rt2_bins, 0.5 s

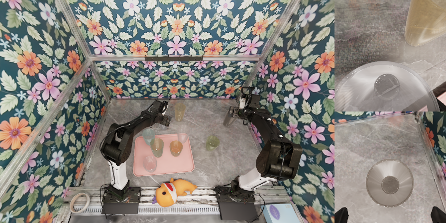R 427 -393 196, 62 -12 -77, -20 -98 -1, 92. L 446 88 117, 54 -27 -80, -44 -90 0, 93. Camera -119 63 888, 63 0 -78, -1 -100 0

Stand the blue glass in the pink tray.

0 127 128 128 128 128 129 0 128 129 128 128 128 128 15
